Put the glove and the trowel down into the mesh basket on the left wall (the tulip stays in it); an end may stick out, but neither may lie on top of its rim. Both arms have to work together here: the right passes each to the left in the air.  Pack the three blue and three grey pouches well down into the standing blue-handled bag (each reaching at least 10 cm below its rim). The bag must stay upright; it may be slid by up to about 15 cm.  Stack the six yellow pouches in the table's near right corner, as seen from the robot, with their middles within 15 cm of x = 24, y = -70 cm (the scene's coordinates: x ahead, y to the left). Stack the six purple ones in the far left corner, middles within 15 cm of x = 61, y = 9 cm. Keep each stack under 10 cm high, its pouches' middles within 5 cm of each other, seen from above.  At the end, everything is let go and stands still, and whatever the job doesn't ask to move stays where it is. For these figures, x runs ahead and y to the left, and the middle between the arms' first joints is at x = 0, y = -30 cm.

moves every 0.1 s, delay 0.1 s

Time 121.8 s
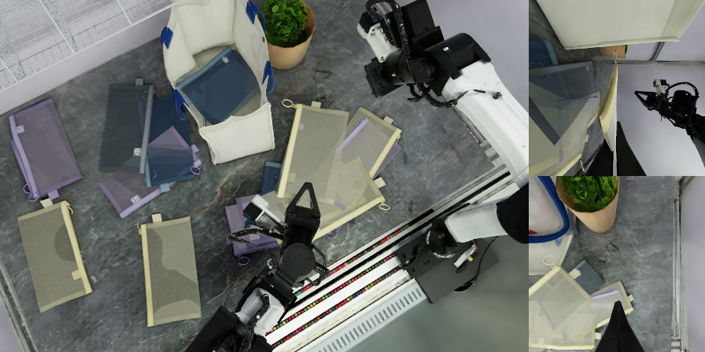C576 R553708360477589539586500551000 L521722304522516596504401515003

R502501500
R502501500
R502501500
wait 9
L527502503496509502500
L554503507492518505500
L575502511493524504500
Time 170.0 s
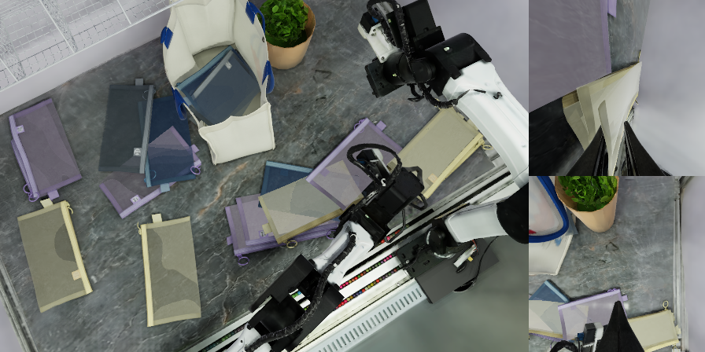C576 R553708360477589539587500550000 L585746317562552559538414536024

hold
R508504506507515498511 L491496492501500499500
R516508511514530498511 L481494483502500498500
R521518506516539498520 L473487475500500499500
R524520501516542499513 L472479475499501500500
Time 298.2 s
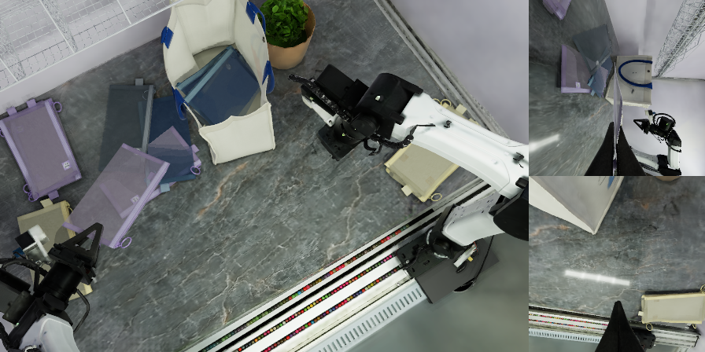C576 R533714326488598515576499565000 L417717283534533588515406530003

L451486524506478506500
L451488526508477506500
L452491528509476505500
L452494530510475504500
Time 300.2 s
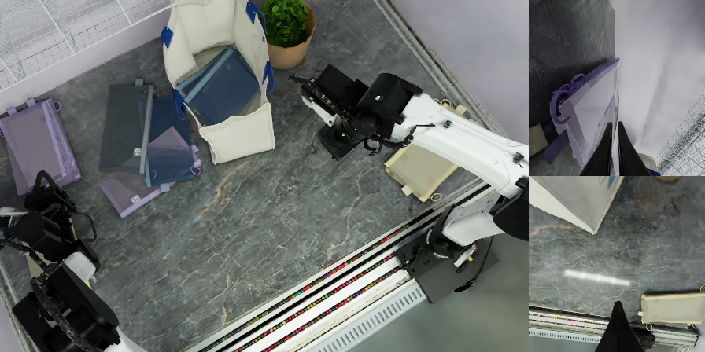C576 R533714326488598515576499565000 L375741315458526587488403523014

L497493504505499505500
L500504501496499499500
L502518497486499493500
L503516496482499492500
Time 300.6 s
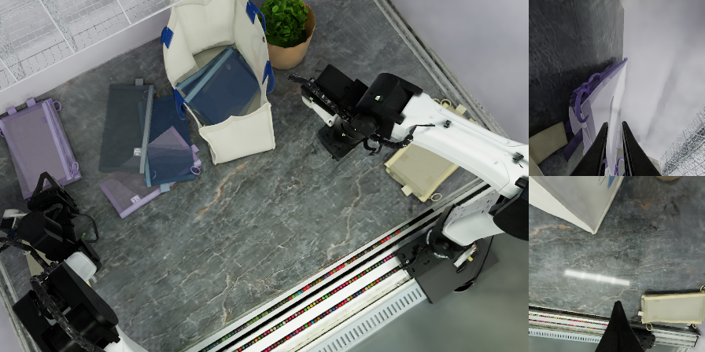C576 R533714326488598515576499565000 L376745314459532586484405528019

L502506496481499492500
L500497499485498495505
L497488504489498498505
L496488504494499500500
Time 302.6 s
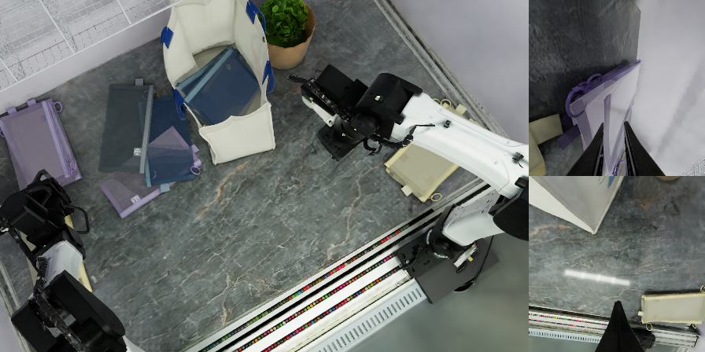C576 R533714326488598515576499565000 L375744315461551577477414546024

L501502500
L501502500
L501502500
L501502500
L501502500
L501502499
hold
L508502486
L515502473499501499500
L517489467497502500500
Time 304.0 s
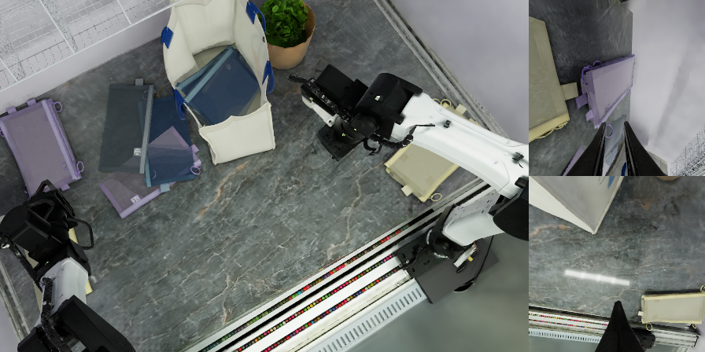C576 R533714326488598515576499565000 L382734307462551577484414548024

L531511532476527532507
L532514539474530536508
L528519540474531538500
L526527537472531539506
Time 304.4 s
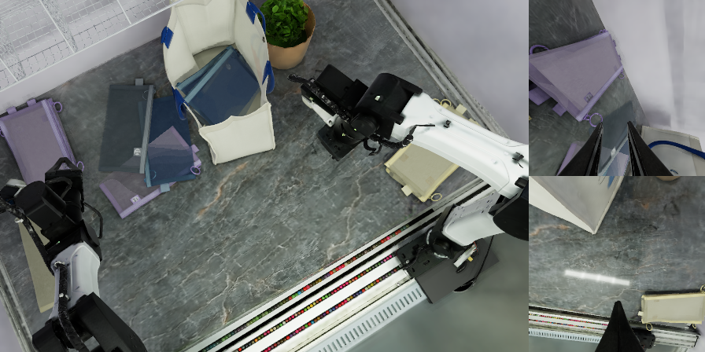C576 R533714326488598515576499565000 L393730319467552579525424560033

L526531534470531540500
L526530535471531541500
L526528537472531542500
L527538540474531542500
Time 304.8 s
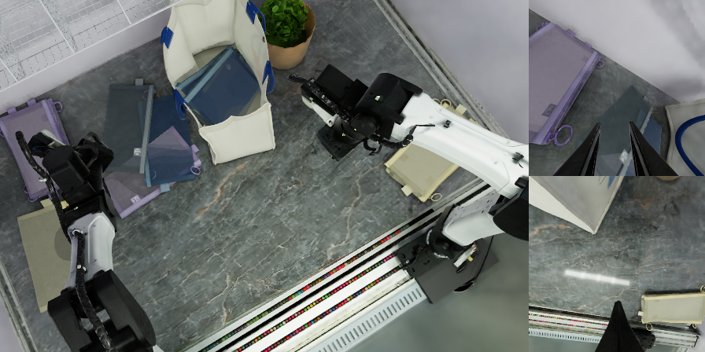C576 R533714326488598515576499565000 L403732333472556578569455557038

L528549542474531541500
L520553531479523530500
L512551520485516520500
L502542506490507511500
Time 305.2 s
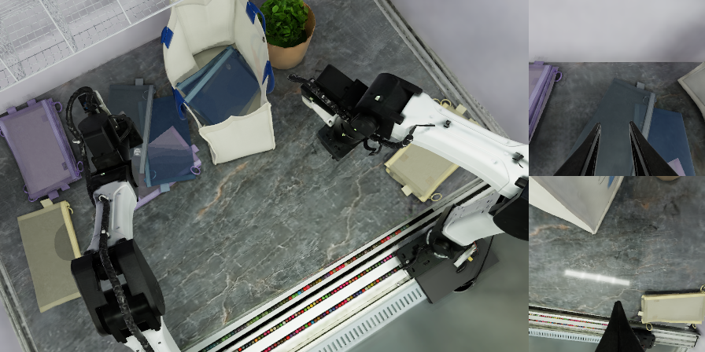C576 R533714326488598515576499565000 L415740348475560576593492537038

L494534502495502506500
L493532500496500503500
L494533499497500502500
L495530499497500501500
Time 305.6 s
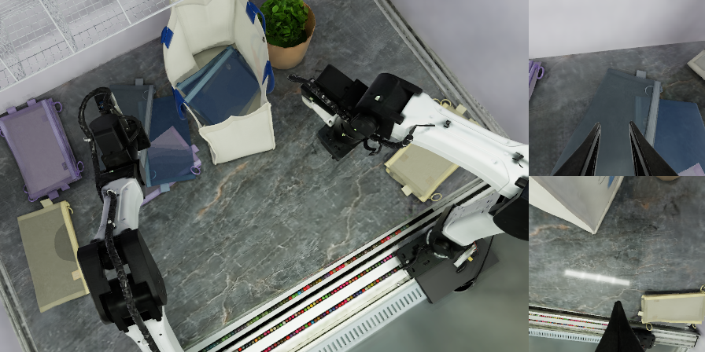C576 R533714326488598515576499565000 L416747349475562574594499533038

L495526498497500501500
L495521498497500501500
L495520497497500501500
L495520497497500501500
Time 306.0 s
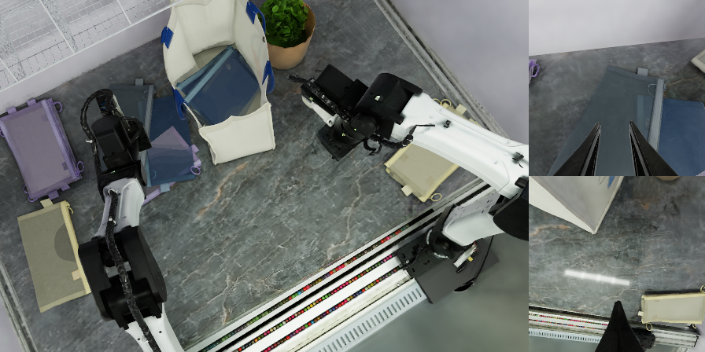C576 R533714326488598515576499565000 L416749349475562574595499533038

L496520497497500501500
L496518497497499501500
L496516496496499500500
L497515494495499500500
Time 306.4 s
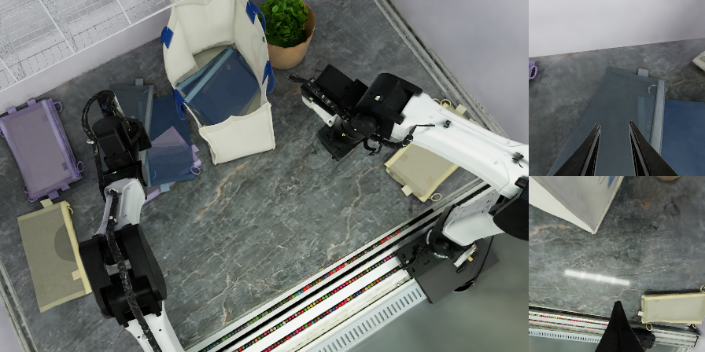C576 R533714326488598515576499565000 L415750350474561575595500532038

L498515493495499499500
L499515492494499499500
L499515492494499499500
L499514492495499499500
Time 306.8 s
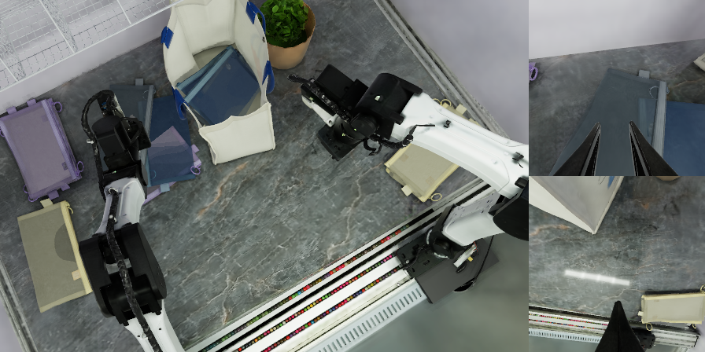C576 R533714326488598515576499565000 L415750351474560576595500532038

L500514491495499499500
L500514491495499499500
L500513491495499499500
L500512492495499499500
L500512492496499499500
L500512493496499499500
L500512493496499499500
L500511493496500499500
L501511493496500499500
L501511493496500499500
L501511493496500499500
L500511493496500499500
L500511493496500499500
L501511493496500499500
L501511493496500499500
L501511493496500499500
L503508487497500499500
L505504480498500500500
L508503471
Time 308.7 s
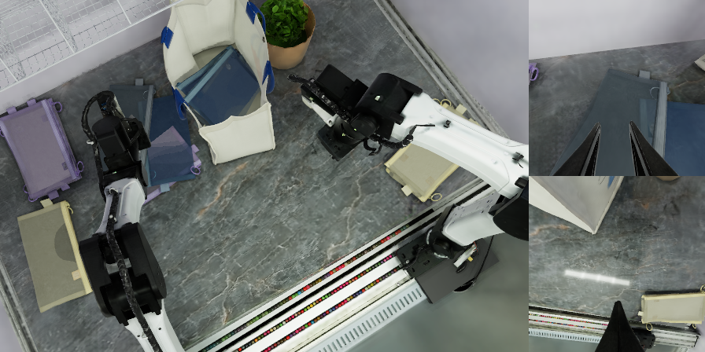C576 R533714326488598515576499565000 L414750350473559576595500533038

L511502467497500499500
L517502463498501499500
L522502460498502498500
L526502456498503498500
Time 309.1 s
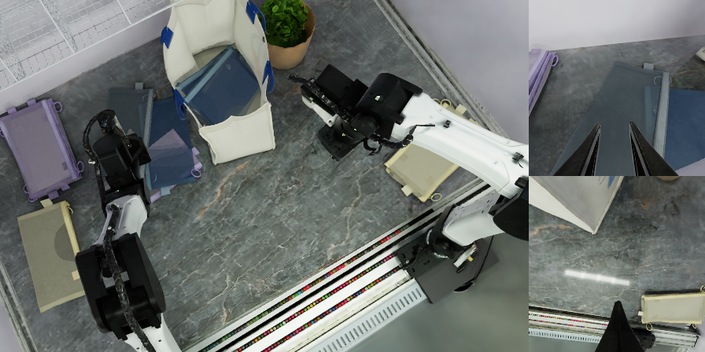C576 R533714326488598515576499565000 L415750339470558575593502536038

L527503456498504497500
L527503455498504497500
L527503455497504497500
L528503455497504497500
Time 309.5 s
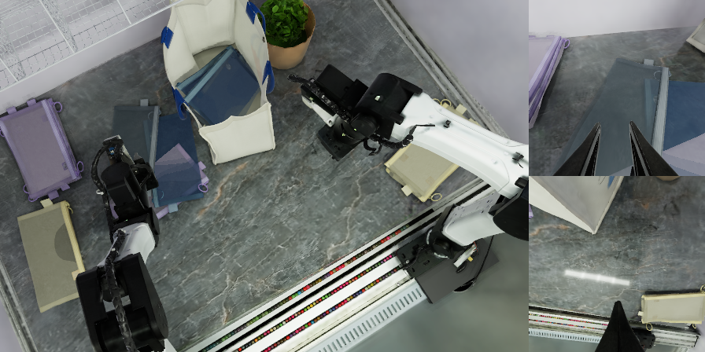C576 R533714326488598515576499565000 L420750325469558575593502537038

L528504455497505497500
L529507453496505496500
L530510451494505496500
L525509466494505495500
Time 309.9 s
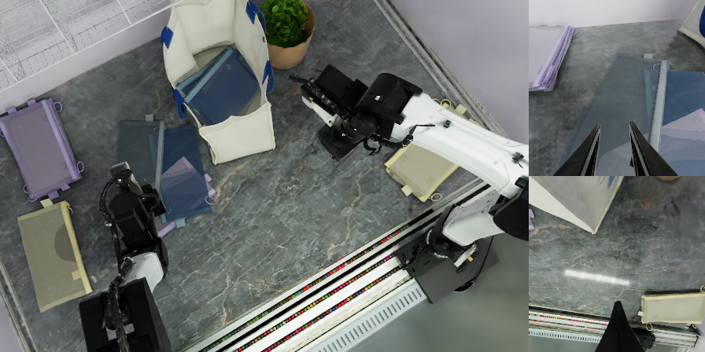C576 R533714326488598515576499565000 L425750310469558575593503537038

L519509480495505496500
L516504490492505495500
L516498489489505494500
L515487492490505494500
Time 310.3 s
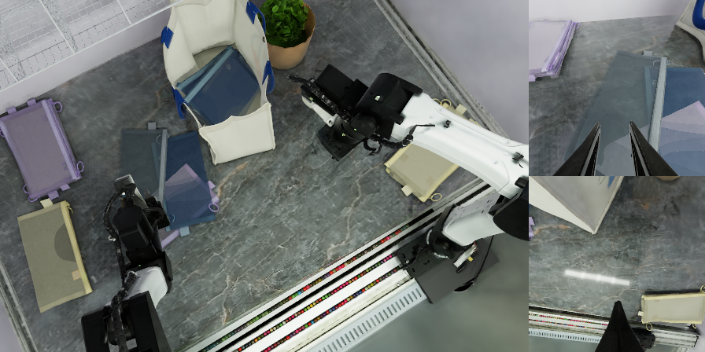C576 R533714326488598515576499565000 L427750304469560574593503537038

L513477497492505494500
L513469503497503493500
L513460509501502491500
L514451495507494479500
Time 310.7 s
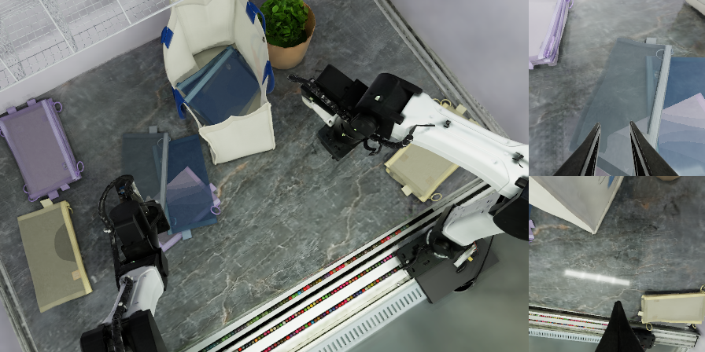C576 R533714326488598515576499565000 L428750300472572564593503536038

L514442481511486468500
L511439476517478461500
L509438484522474459500
L509444491523472458500
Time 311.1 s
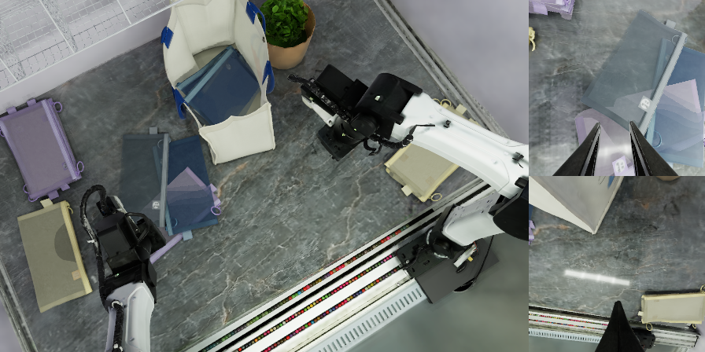C576 R533714326488598515576499565000 L430747285483583553582483554038

L510449493522472457500
L509447492523471457500
L508444492523471458500
L497443494524471466500
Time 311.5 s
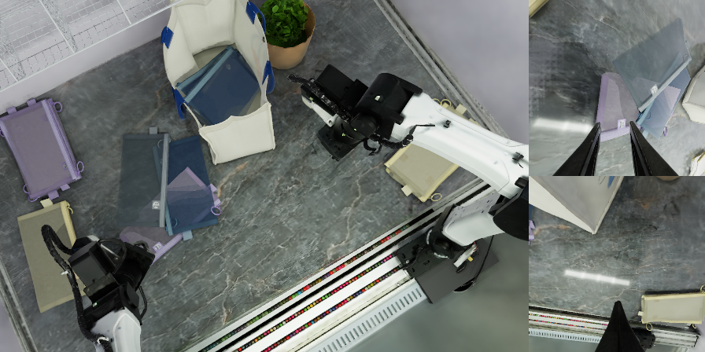C576 R533714326488598515576499565000 L431744271499586551542454578038

L486444497524473474500
L487450509523483487500
L491454520522492496500
L495456529521500503500
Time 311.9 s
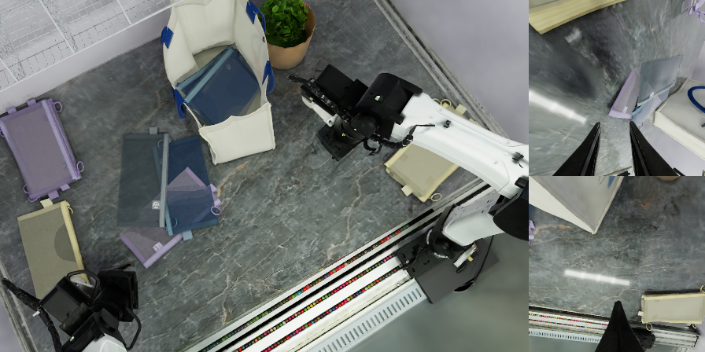C576 R533714326488598515576499565000 L430741261508583555500445584038

L492455531521502507500
L490455531521503510500
L488455531520503511500
L487458529519502511500
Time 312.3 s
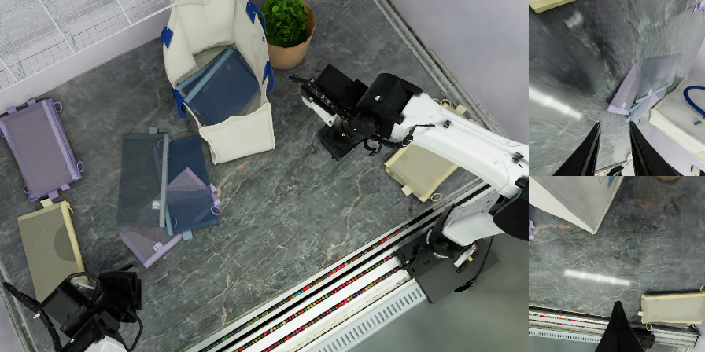C576 R533714326488598515576499565000 L431739261510581557496443582038

L486465526516502510500
L487473521513502509500
L489483514508501507500
L493491509505501505500
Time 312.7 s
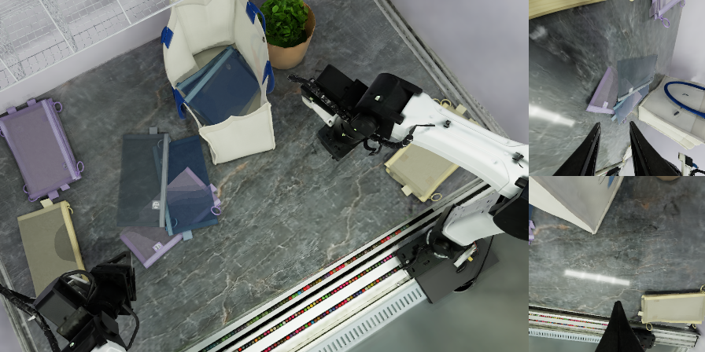C576 R533714326488598515576499565000 L429732267507574566500433575038

L495495505503500504500
L496497503
L498499501
hold
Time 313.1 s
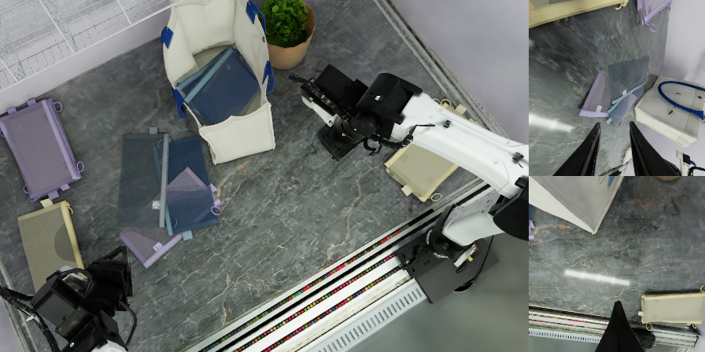C576 R533714326488598515576499565000 L428729269504572569503430572038

L500502498
L500502498
L500502498
L500503498
L500503498
L500503498
L500503498
L501502498
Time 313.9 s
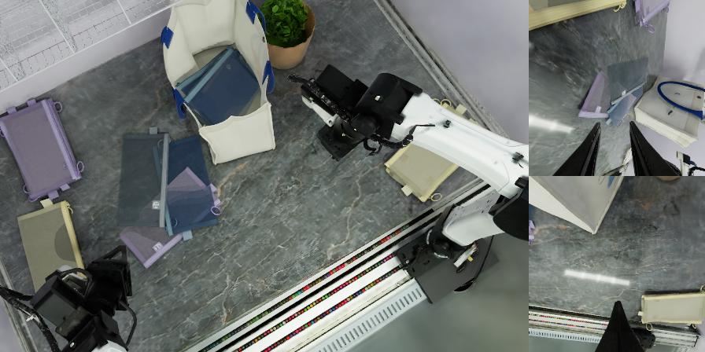C576 R533714326488598515576499565000 L427729269504572570503430572038

R489497488511504509500 L496499511507499501500
R479494476521508519500 L491495523516497503500
R461496466526506522500 L493498527519498503500
R445492473528505525500 L497501527520499501500
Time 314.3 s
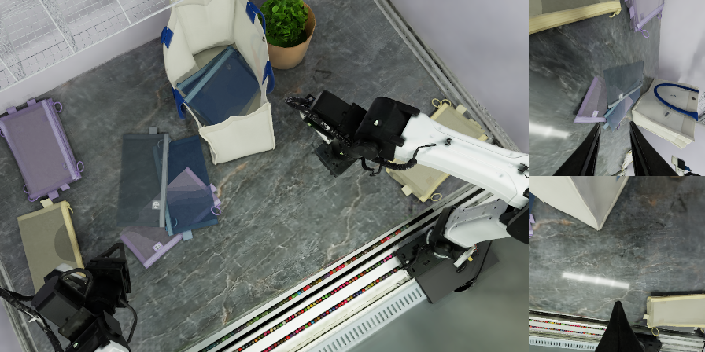C576 R532718318484596522575497567000 L426729271500567574503426567038

R430497489525504521500 L498500525519499500500
R426506496523503515500 L498497523519500500500
R423508503521502511500 L502503517515500499500
R421504505521502510500 L506512510511500497500
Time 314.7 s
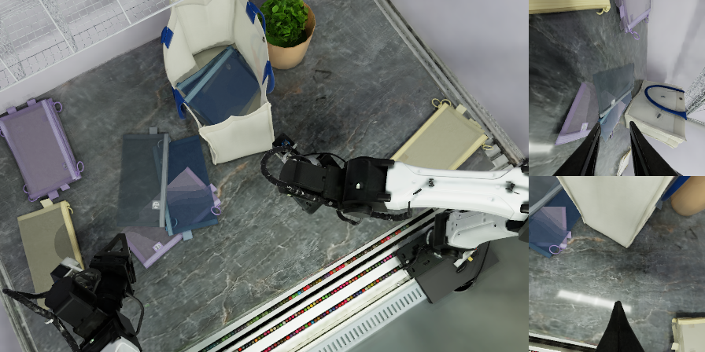C576 R514723308472587540571491570000 L426732277499556583501417556038

R416495506521502513500 L507510506507501497500
R415491506521502514500 L505504505505501498500
R417493508519503514500 L501495506505502500500
R419495509518504514500 L502496505504502500500
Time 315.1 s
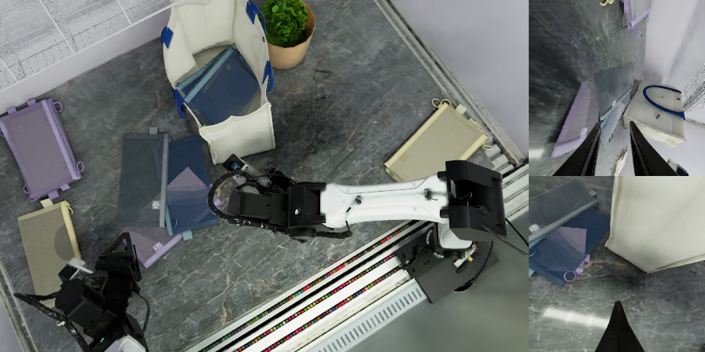C576 R490729306467578553569482570000 L427736278499552586498414552038

R420496514516505515500 L503499503503502499500
R421497516515504515500 L503500502
R423498523511504516500 L503502501
R425499529509503517500 L503503500
